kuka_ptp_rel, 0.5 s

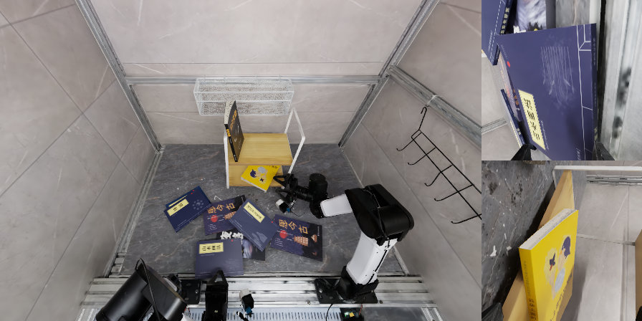R joints 11 111 38 52 -45 -106, 397 -109 95, 52 82 -26, 12 23 96, 94. L joints -122 98 37 -64 -45 -44, 32 136 53, 81 -3 -58, -58 3 -81, 47. Camera -50 65 801, 65 0 -76, 0 -100 0

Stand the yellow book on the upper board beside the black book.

R: PTP_REL {A1 -0.01, A2 0.09, A3 -0.02, A4 0.34, A5 -0.05, A6 0.37}
L: PTP_REL {A1 -0.04, A2 -0.07, A3 -0.02, A4 -0.26, A5 0.13, A6 -0.10}
L: GRIP(45.7)
